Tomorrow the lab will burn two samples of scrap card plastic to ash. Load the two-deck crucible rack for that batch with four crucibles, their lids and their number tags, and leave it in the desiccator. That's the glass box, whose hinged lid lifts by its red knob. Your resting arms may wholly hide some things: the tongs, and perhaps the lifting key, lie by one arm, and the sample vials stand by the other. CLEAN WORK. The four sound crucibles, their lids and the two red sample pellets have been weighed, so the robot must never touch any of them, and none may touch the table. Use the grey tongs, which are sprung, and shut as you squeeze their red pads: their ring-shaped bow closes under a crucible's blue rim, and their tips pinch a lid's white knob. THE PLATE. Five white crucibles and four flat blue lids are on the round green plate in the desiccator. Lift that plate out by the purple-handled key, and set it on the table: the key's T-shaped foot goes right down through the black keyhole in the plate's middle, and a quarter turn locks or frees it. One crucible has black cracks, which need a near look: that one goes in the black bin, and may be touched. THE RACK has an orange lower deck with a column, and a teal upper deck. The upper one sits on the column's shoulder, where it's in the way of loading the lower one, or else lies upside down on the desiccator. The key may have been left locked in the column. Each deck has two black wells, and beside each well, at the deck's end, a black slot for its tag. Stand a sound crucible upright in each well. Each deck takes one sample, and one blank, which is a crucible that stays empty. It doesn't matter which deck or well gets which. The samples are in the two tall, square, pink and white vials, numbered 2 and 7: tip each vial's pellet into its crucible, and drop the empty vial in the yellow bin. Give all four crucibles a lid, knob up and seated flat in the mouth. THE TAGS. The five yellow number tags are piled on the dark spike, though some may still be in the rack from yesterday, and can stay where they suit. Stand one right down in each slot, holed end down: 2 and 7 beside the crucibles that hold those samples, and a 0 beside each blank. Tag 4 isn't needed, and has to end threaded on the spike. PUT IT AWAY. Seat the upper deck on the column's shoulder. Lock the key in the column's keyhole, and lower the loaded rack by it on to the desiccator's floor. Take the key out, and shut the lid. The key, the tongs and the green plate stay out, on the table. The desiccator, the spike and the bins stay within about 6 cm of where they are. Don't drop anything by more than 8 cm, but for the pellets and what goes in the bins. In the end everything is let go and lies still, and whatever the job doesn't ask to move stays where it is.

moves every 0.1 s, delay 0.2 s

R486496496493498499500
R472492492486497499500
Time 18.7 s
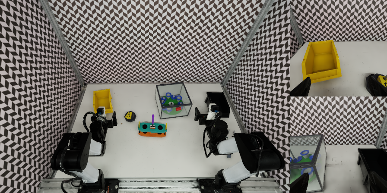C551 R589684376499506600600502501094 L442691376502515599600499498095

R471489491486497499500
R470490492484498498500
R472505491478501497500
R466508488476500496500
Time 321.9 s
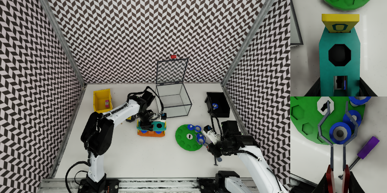C551 R588703320488596525589500545028 L510701355537593496494498400056

L500501503
L500501501
L500500500
hold
hold
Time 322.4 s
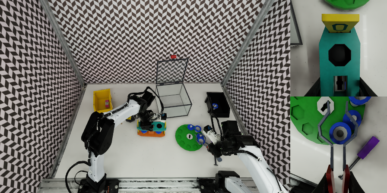C551 R588703320488596525589500545028 L510701355537593496494498400056

hold
L499498500
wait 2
L500498500
L500498500
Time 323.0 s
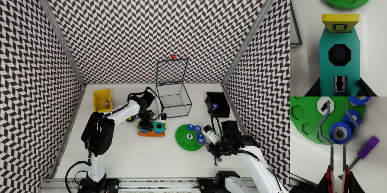C551 R588703320488596525589500545028 L510702355537593496494498400056

L500497500
L500498500
L500498500
L500498500
L500498500
L500498499
L500498499
L500498500
L500498500
L500498500
L500498500
L500498500
L501498499
L500498499
L500498500
hold
L500498500
L501502500
L501505500
L501508500
L501511501
L501512501
L501513501
L502512501
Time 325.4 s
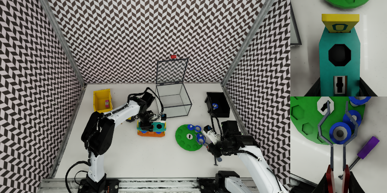C551 R588703320488596525589500545028 L510703355537593496494498400056

L501510501
L501508502
L501508502
L501508501
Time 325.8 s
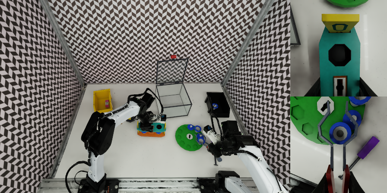C551 R588703320488596525589500545028 L510704355537593496494499400056

L502508501
L501507501
L501506502
L501506501
L501506500
L501505500
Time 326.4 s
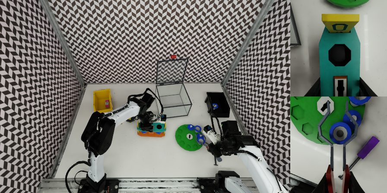C551 R588703320488596525589500545028 L511704355537593497494499400056

L500504501
hold
hold
hold
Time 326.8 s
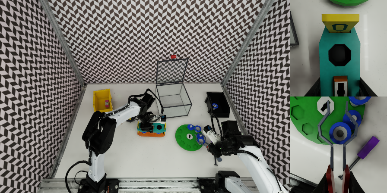C551 R588703320488596525589500545028 L511706355537593496494498400056

L500500500500500500521
L500500500500500500521
L500500500500500500515
hold
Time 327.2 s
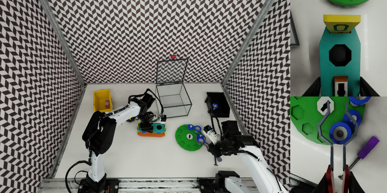C551 R588703320488596525589500545028 L511706355537593496494499400068

L499501498
L499501498
R507491502501508500500 L499486498
R515482504502515500500 L499472498
R525480508503521500500 L498464499500492500500
R532481512505523499500 L497461500501485499500
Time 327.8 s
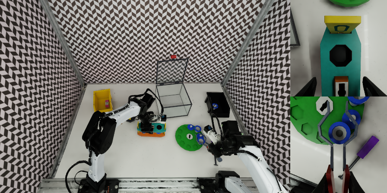C551 R589702320488596525591500542028 L511705355537593496494498400076

R536490512505523499500 L494465497502478499500
R538496512505523499500 L494465498503474499500
R539500516506522499494 L491469498504472500495
R540502519507522499494 L488473499504471500495
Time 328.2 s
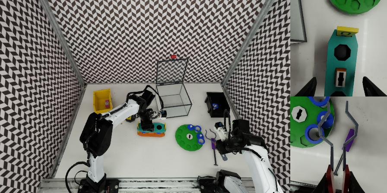C551 R599699322496596529598499517028 L511697355538593500506497400076

R540508519507521499495 L485477500505470500495
R540513519507522499500 L483477501505469499500
R538520518507522499500 L482476501506469499500
R537523518508522499500 L481476502507469499500
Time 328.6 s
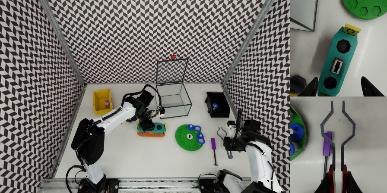C551 R612701326504595532600498492023 L507692353536593509531497405070

R528515516507516498500 L485480503506477499500
R524519515507515497500 L484483502506478499495
R522525514507516497500 L481484502506478499495
R519528511506515498500 L481486500506479499500
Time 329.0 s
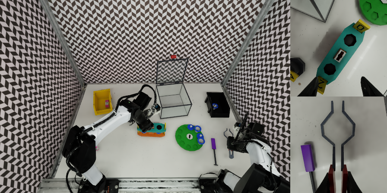C551 R621709328510594533596500472023 L503688352532593520554499416068

R515520509505511497500 L477482499507477499500
R513507511506507496500 L474481499508474499500
R510502511506504496500 L467482496507472499495
R507503507504502497500 L463484495507470499495
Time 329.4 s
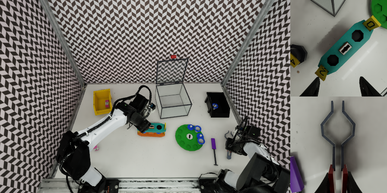C551 R624718329513593533592501461023 L498687350528593526569500427065

R504505504502501498500 L457486493507469499494
R503504503 L453489492506469500500
R503503502 L449492491506469501495
R503501502 L447494491506469501500
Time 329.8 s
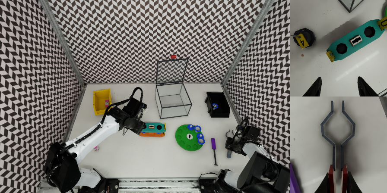C551 R626719331516592536591500460023 L489684347521591535585501447058

R502501502 L458495494505476501500
R502501501 L458496493505477501500
R502501501 L456498493505477501500
L457499492505479502500
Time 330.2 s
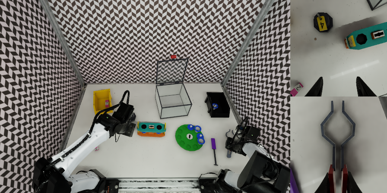C551 R626719331516592537591500460023 L476684343512590541595501469054

L455499490505479502493
L454500490505479502493
L452503489504479502500
L451505488504480502500
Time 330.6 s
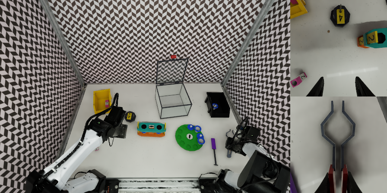C551 R626720331517591537591499459023 L465685340505590544599500488050

L452506487504481503500
L452508486504482503500
L465504490504487503500
L467507491504489503500
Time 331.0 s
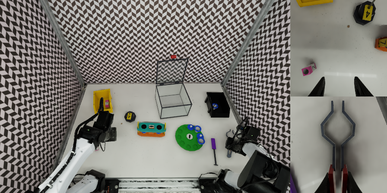C551 R626720331517591537591499459023 L451688336496589545600500509048

L466511491504490503500
L462515490504489502500
L470509494504492502500
L479508499505495503500
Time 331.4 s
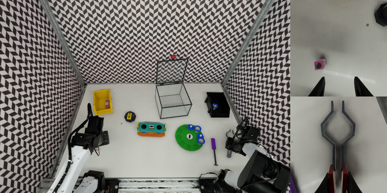C551 R626720331517591537591499459023 L440693332489590543597500524048

L484508502505497503500
L485510501505497503500
L485507502505497503500
L487504504506498503500
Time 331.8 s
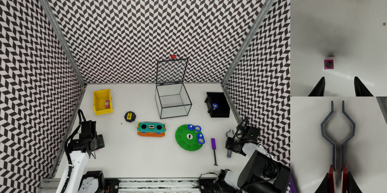C551 R626720331517591537591499459023 L433698329487590542595500531048

L489502505506498503500
L490501505506498504500
L490501504505498504500
L489501504505498504500
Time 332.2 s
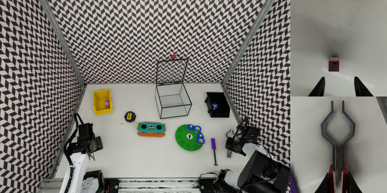C551 R626720331517591537591499459023 L431702328486590542594499534048

L488501503505497504500
L491499504505498504500
L493496504504499504500
L494494505504500504500
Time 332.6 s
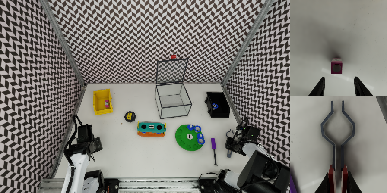C551 R626720331517591537591499459023 L429704328485590542593499536048

L494494504504500504500
L494494504504499503500
L494494504504499503500
L494495503503499503500
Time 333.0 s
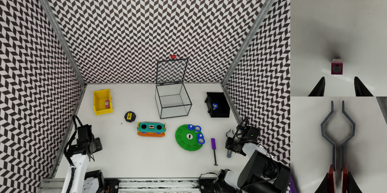C551 R626720331517591537591499459023 L429704328485589543593499536048

L496497502502499503500
L497499501
L498500500
hold
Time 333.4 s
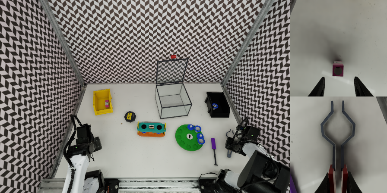C551 R626720331517591537591499459023 L428703329483588545593499536048

hold
hold
hold
hold
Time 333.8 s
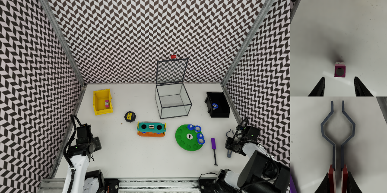C551 R626720331517591537591499459023 L427703329481587545593501537048

R500500500500500500523
R500500500500500500523
R500500500500500500512
hold
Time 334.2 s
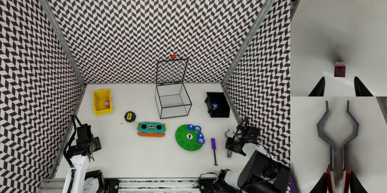C551 R626720331517591537591499459039 L427703329481587545593501537048

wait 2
R500497501507501497500
R501494503513501494500
R502495505518501492500
R505494511522500491500
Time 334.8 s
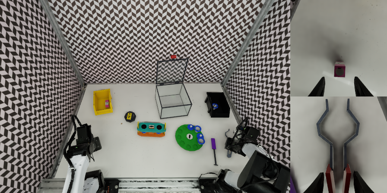C551 R626721331518591538591499459045 L427703329481587545593501537048

R507495514520500492500
R506492515516499494500
R506489515511499496500
R505490512507499497500
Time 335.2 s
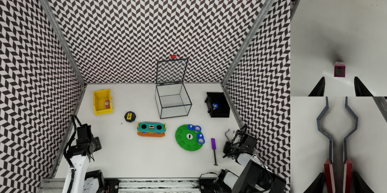C551 R625722330524583550590499457045 L427703329481587545593501537048

R504491509506500498500
R503493507505500499500
R502494507504500499500
R501495505503500499500
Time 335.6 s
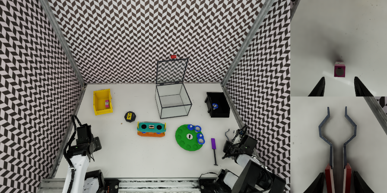C551 R626721331526580554591499458045 L427703329481587545593501537048

R501496503
R500497502
R500498501
hold
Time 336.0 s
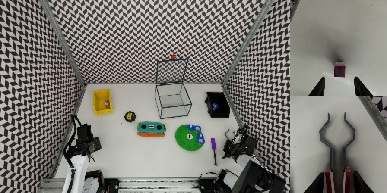C551 R627720333527579555590499457045 L427703329481587545593501537048

hold
hold
R500500500500500500475
R500500500500500500475
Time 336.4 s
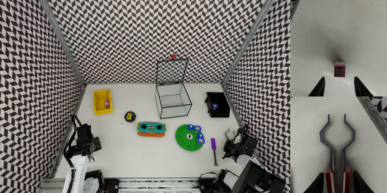C551 R627720333527578556590499457045 L427703329481587545593501537048

R500500500500500500486
hold
hold
hold
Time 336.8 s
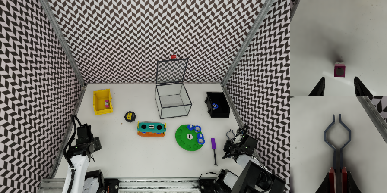C551 R627720333527578556590500457022 L427703329481587545593501537048

R500488500500498500500
R500476500499497500500
R497463500497489500500
R496457501495483500500
R488462496492477501500
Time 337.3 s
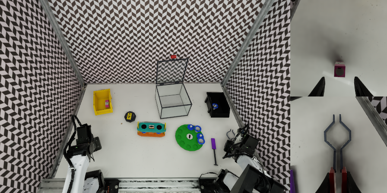C551 R627716333526578557591500458022 L427703329481587545593501537048

R478470491489473503500
R470474487488471503500
R465474486488471503500
R459475484489471502500
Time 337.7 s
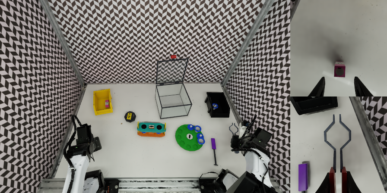C551 R627702334518579558597497475022 L427703329481587545593501537048

R455477483490471502500
R450482481490471503500
R447485480490472503500
R457490482492479503500
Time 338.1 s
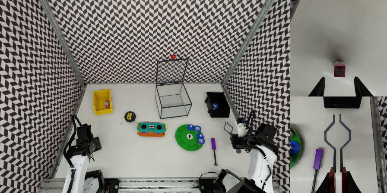C551 R618694331504584554600495500022 L427703329481587545593501537048

R458494482492481502500
R457498481493483502500
R457499482493483501500
R464507483494487500500
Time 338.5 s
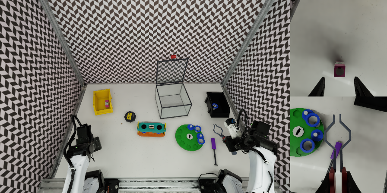C551 R604691327491587548597497523022 L427703329481587545593501537048

R473516484493492500500
R479523485492495500500
R485522488493497500500
R489516492496498500500
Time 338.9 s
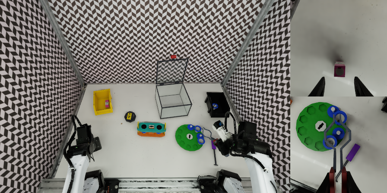C551 R592692324483588544591498540022 L427703329481587545593501537048

R495510496
R498510498
R500510499
R500512498
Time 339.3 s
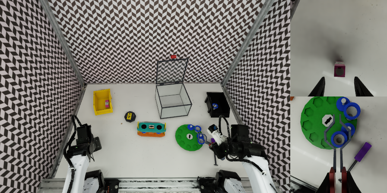C551 R588696321481589540590500543022 L427703329481587545593501537048

R500508498
R500508499499500499504
R500509499
R500511498
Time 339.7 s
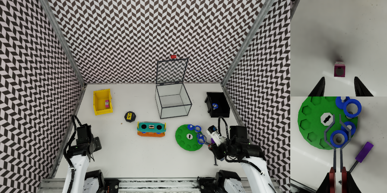C551 R588699321481589540591500542022 L427703329481587545593501537048

R500509498
R500506499
R500503499
R500503498
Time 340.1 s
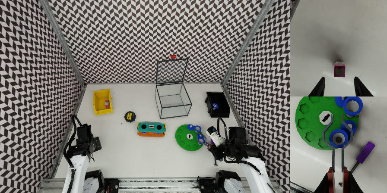C551 R588701321481589540591500542025 L427703329481587545593501537048

R500503497
R500503497
R500503497
R500502498
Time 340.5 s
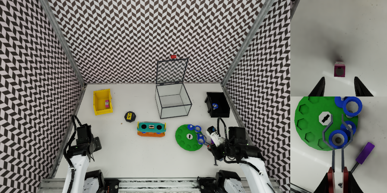C551 R588701322481589541591500542025 L427703329481587545593501537048

R500501498
R500501498
hold
R500501498
